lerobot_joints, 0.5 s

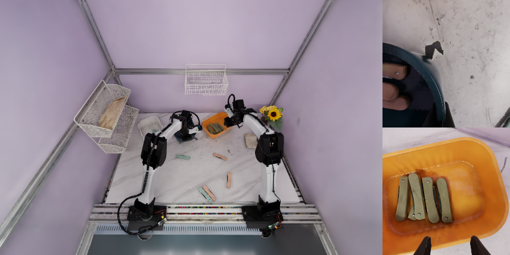R joints 10 128 115 -47 -6 -10, 544 -191 112, 47 19 -86, 36 -93 -1, 42. L joints -22 129 110 -57 9 51, 449 91 62, 16 -24 -96, -96 -28 -9, 5. Camera -120 68 885, 63 0 -78, 0 -100 0
{"right_j1.pos": 9.6, "right_j2.pos": 128.0, "right_j3.pos": 114.9, "right_j4.pos": -46.7, "right_j5.pos": -5.8, "right_j6.pos": -9.9, "right_grip.pos": 43, "left_j1.pos": -22.5, "left_j2.pos": 129.3, "left_j3.pos": 110.1, "left_j4.pos": -57.1, "left_j5.pos": 8.7, "left_j6.pos": 51.1, "left_grip.pos": 5}

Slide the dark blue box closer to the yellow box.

{"right_j1.pos": 9.6, "right_j2.pos": 128.0, "right_j3.pos": 114.9, "right_j4.pos": -46.7, "right_j5.pos": -5.8, "right_j6.pos": -9.9, "right_grip.pos": 43, "left_j1.pos": -30.6, "left_j2.pos": 125.2, "left_j3.pos": 105.0, "left_j4.pos": -51.4, "left_j5.pos": 3.9, "left_j6.pos": 39.4, "left_grip.pos": 0}
